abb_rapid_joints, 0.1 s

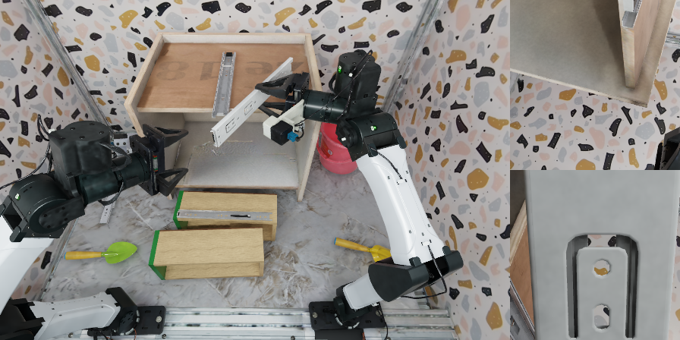R joints 17 85 109 -34 -50 -93, 315 -74 515, 39 92 -9, 8 7 99, 39. L joints -42 64 95 -51 3 -95, 223 94 452, 67 -66 -34, 32 -15 93, 83. Camera -160 -49 878, 62 -1 -79, -2 -100 0
T_ROB_R: MoveAbsJ [17.1,84.6,109.3,-33.6,-50.2,-93.2], vmax, fine, tool0;
T_ROB_R: g_MoveTo 39.4;
T_ROB_L: MoveAbsJ [-42.2,64.2,95.1,-50.9,2.6,-95.4], vmax, fine, tool0;
T_ROB_L: g_MoveTo 83.3;

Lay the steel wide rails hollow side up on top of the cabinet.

T_ROB_R: MoveAbsJ [19.1,93.2,115.2,-20.0,-57.0,-90.3], vmax, fine, tool0;
T_ROB_R: g_MoveTo 0.0;
T_ROB_L: MoveAbsJ [-43.6,62.6,93.9,-33.9,2.3,-90.1], vmax, fine, tool0;
T_ROB_L: g_MoveTo 84.4;
